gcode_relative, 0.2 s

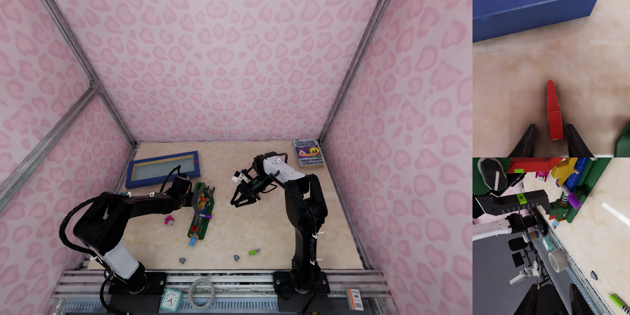R 257 -65 153, -44 76 -47, 10 -49 -87, 32. L 359 179 14, 55 -1 -83, -3 -100 -1, 33. Camera -114 -80 884, 64 1 -77, 0 -100 -2

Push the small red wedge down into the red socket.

T1 G91 G1 X0.0 Y0.0 Z0.0 A0.0 B0.0 C0.0 S33.2
T2 G91 G1 X-0.4 Y-0.1 Z0.0 A-0.1 B0.0 C0.0 S32.4
